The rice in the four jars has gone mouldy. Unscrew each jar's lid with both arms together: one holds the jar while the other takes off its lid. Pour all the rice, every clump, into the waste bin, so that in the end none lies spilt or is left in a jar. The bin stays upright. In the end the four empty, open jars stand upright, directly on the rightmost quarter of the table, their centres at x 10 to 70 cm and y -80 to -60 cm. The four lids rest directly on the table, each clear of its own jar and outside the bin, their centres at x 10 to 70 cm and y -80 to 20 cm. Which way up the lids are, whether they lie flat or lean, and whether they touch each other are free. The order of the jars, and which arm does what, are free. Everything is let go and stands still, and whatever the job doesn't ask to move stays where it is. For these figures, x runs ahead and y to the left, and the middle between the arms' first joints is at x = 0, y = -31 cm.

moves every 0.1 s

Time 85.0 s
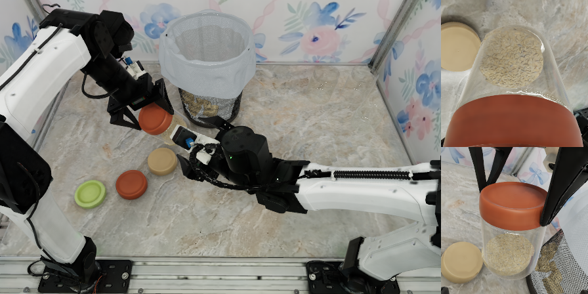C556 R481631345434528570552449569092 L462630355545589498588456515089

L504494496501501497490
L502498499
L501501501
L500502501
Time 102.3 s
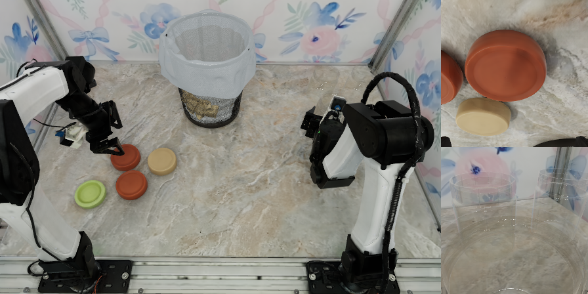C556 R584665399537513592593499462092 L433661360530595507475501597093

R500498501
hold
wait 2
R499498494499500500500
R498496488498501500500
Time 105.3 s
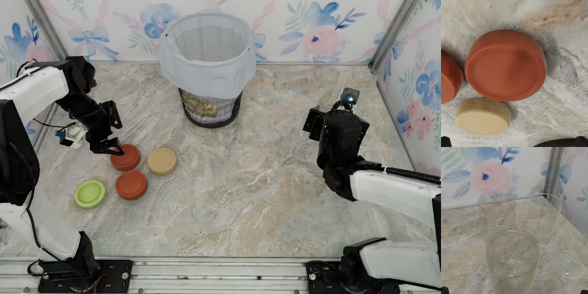C556 R576642378536526590593499463092 L433661360530595507475501597093

hold
hold
hold
hold
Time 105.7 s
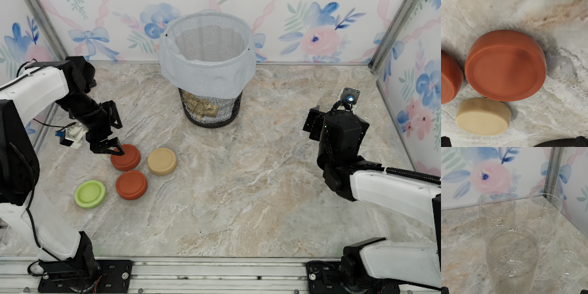C556 R576642378536526590593499463092 L433661360530595507475501597093

hold
hold
hold
hold
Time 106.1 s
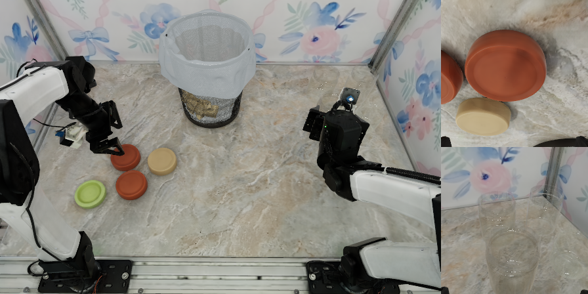C556 R576642378536526590593499463092 L433661360530595507475501597093

hold
hold
hold
hold
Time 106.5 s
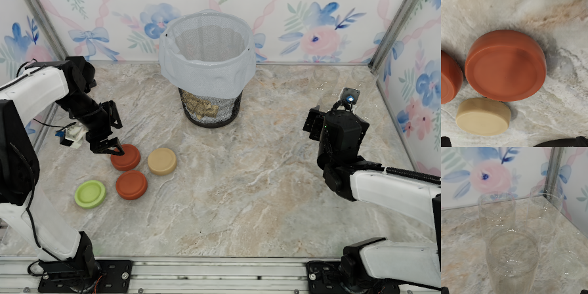C556 R576642378536526590593499463092 L433661360530595507475501597093

done
